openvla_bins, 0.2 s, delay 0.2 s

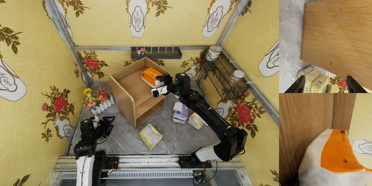R 123 -72 753, -61 -37 70, -21 -78 -59, 64. L -174 189 747, 49 -27 83, 24 -87 -43, 68. Camera 902, -1 -63 -77

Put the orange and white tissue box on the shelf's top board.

126 125 127 116 135 123 255 128 128 128 128 128 128 196
